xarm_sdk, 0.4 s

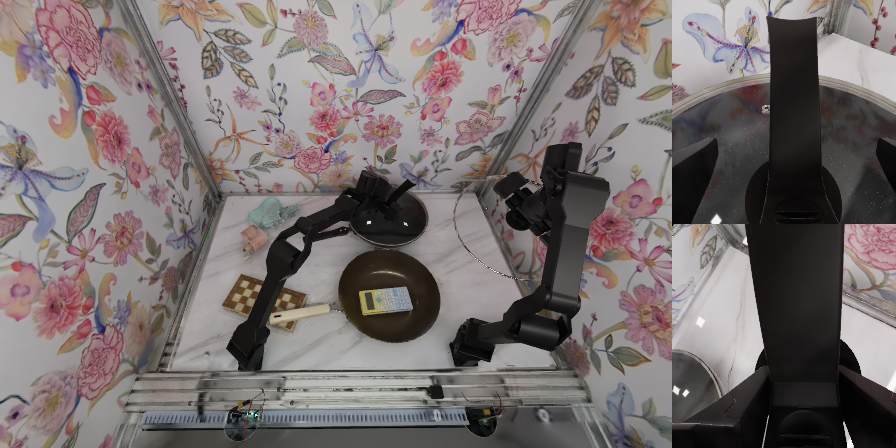R 235 -407 350, 49 -29 -82, -80 -53 -29, 28. L 485 -137 156, 55 -69 -47, -78 -63 1, 86. Camera -225 61 880, 64 -1 -77, -1 -100 -1
right.set_servo_cartesian([234.8, -407.5, 350.0, -160.8, -29.3, -65.9])
right.set_gripper_position(280)
left.set_servo_cartesian([485.5, -137.1, 155.5, 178.9, -61.9, -50.1])
left.set_gripper_position(847)

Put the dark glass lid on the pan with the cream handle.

right.set_servo_cartesian([235.0, -407.6, 349.9, -160.8, -29.2, -65.8])
right.set_gripper_position(4)
left.set_servo_cartesian([489.8, -137.5, 154.2, 178.6, -62.8, -49.4])
left.set_gripper_position(843)
